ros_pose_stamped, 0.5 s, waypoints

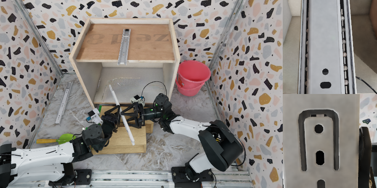R 197 22 246, -16 99 -2, -4 -2 -100, 81. L 237 54 250, 91 -41 -3, 2 -3 100, 39. Camera -160 -49 878, 62 -1 -79, -2 -100 0
right_pose: {position: {x: 0.1968, y: 0.0216, z: 0.2460}, orientation: {x: -0.712, y: -0.043, z: 0.070, w: 0.697}}
right_gripper: {position: 0.0806}
left_pose: {position: {x: 0.2372, y: 0.0538, z: 0.2504}, orientation: {x: 0.604, y: 0.386, z: 0.385, w: 0.582}}
left_gripper: {position: 0.0395}

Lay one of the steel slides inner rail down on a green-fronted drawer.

right_pose: {position: {x: 0.2005, y: 0.0248, z: 0.2543}, orientation: {x: -0.707, y: -0.046, z: 0.054, w: 0.704}}
right_gripper: {position: 0.0796}
left_pose: {position: {x: 0.2378, y: 0.0559, z: 0.2502}, orientation: {x: 0.605, y: 0.387, z: 0.388, w: 0.577}}
left_gripper: {position: 0.0000}
